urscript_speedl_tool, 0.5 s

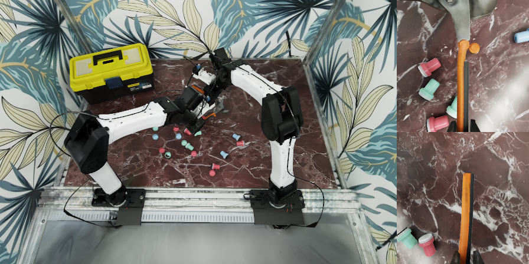R 24 765 589, -40 88 26, 56 1 83, 11. L -11 767 437, 38 87 30, 62 0 -79, 11. Camera 879, -2 89 46, 100 2 0

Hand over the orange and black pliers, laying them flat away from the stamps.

speedl(in_tool([0.001, 0.000, -0.022, 0.02, -0.01, -0.01]), a=5) # right
rq_move(133) # right
speedl(in_tool([-0.023, -0.005, -0.010, 0.06, -0.01, -0.11]), a=5) # left
rq_move(255) # left
